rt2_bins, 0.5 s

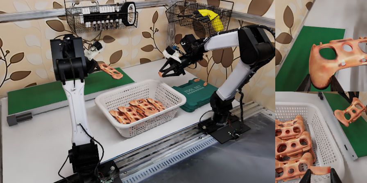R 264 -172 177, 32 82 -48, 95 -27 17, 29. L 484 83 179, 37 -72 -59, -93 -28 -24, 28. Camera -474 383 634, 74 -42 -52, -49 -87 -1

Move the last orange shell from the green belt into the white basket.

0 172 142 138 131 111 154 255 97 102 136 146 126 83 255
